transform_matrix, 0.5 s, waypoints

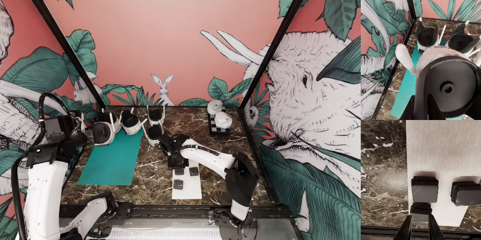R 200 -12 94, 0 2 -100, 12 -99 -2, 23. L 250 404 281, 65 32 -69, 34 -93 -12, 17. Camera -56 -34 795, 64 3 -77, 6 -100 1
right matrix: 0.992 0.124 -0.001 0.200 0.124 -0.992 0.019 -0.012 0.001 -0.019 -1.000 0.094; gripper: 0.023
left matrix: 0.682 0.336 0.650 0.250 0.155 -0.935 0.320 0.404 0.715 -0.118 -0.689 0.281; gripper: 0.017

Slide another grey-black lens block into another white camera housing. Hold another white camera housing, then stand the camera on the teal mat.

right matrix: 0.992 0.124 -0.010 0.196 0.124 -0.992 -0.008 -0.017 -0.011 0.006 -1.000 0.091; gripper: 0.024
left matrix: 0.731 0.657 0.186 0.168 0.634 -0.754 0.171 0.475 0.252 -0.007 -0.968 0.199; gripper: 0.000
